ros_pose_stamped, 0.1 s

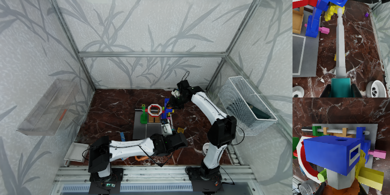R 387 -112 189, 16 49 -86, -3 -86 -50, 37. L 192 -104 193, 70 -38 -61, -4 -87 50, 23. Camera -111 61 894, 64 -1 -77, -1 -100 0
right_pose: {position: {x: 0.3869, y: -0.1116, z: 0.1894}, orientation: {x: -0.963, y: 0.033, z: -0.073, w: 0.259}}
right_gripper: {position: 0.0374}
left_pose: {position: {x: 0.1916, y: -0.1041, z: 0.1931}, orientation: {x: 0.893, y: 0.076, z: 0.368, w: 0.246}}
left_gripper: {position: 0.0233}

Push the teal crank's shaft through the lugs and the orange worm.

right_pose: {position: {x: 0.3869, y: -0.1116, z: 0.1895}, orientation: {x: -0.962, y: 0.033, z: -0.073, w: 0.259}}
right_gripper: {position: 0.0000}
left_pose: {position: {x: 0.1976, y: -0.1060, z: 0.1926}, orientation: {x: 0.893, y: 0.076, z: 0.368, w: 0.246}}
left_gripper: {position: 0.0000}
